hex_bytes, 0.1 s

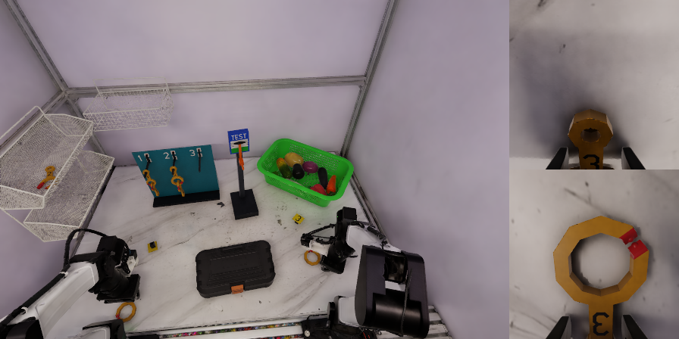R 235 808 338, -15 99 7, 44 1 90, 38. L -398 809 237, 0 100 0, 100 0 6, 37. Camera 822, -1 72 70, 100 1 0

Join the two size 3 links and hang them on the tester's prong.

8008008008008008009528068078017EC80A80196C
